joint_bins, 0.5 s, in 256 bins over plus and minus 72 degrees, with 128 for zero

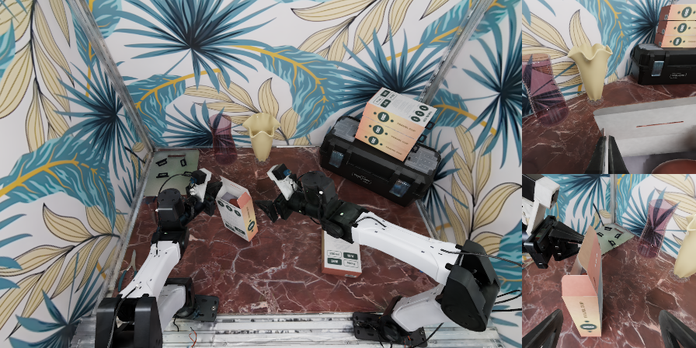R joints 50 86 63 3 -9 -3, 281 77 253, 46 80 -39, 86 -51 -4, 89. L joints 7 53 20 25 37 6, 320 240 214, 85 -50 -14, -51 -86 -1, 2. Camera -135 55 883, 61 6 -79, 10 -100 0

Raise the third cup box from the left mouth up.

130 144 143 128 129 129 255 128 128 128 128 128 128 0
